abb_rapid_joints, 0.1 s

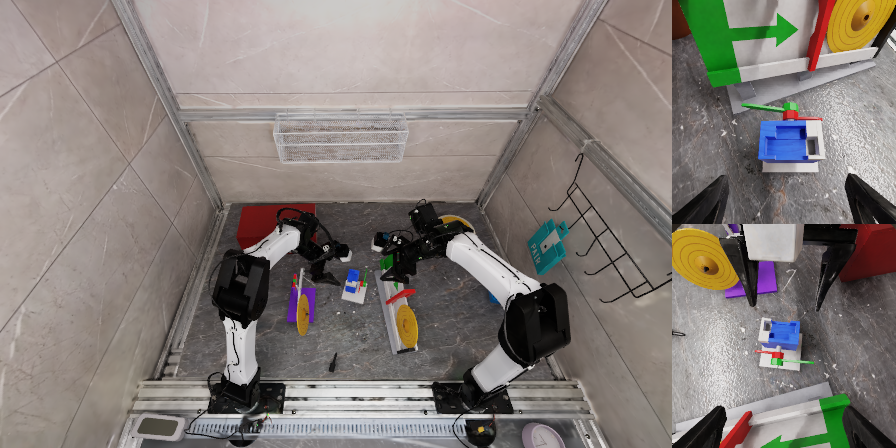R joints 21 95 79 -52 -34 -54, 320 -85 182, 8 64 -77, 99 -15 -2, 88. L joints -19 117 88 -55 49 84, 340 51 115, -19 -74 -65, -97 26 -2, 87. Camera -116 60 901, 64 0 -77, 0 -100 0
T_ROB_R: MoveAbsJ [20.8,95.2,79.2,-52.4,-34.5,-54.2], vmax, fine, tool0;
T_ROB_R: g_MoveTo 87.6;
T_ROB_L: MoveAbsJ [-18.9,116.7,88.0,-55.0,48.8,83.6], vmax, fine, tool0;
T_ROB_L: g_MoveTo 86.7;

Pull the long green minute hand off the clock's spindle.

T_ROB_R: MoveAbsJ [18.3,92.1,78.6,-54.5,-33.1,-54.7], vmax, fine, tool0;
T_ROB_L: MoveAbsJ [-21.1,116.8,85.3,-48.0,48.5,78.9], vmax, fine, tool0;
T_ROB_L: g_MoveTo 87.8;
